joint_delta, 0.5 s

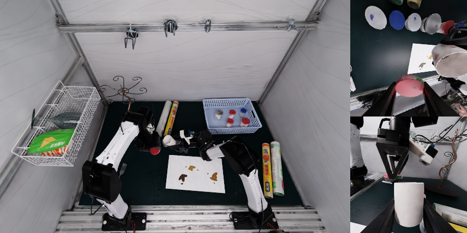R joints 32 131 65 78 -60 6, 343 88 140, -6 99 10, 100 5 6, 46. L joints -17 97 91 -80 17 -19, 295 168 169, -4 -30 -95, 6 -95 30, 52. Camera -83 62 905, 62 0 -78, -1 -100 -1

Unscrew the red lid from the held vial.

R500500500500500500486 L499448203716323835493
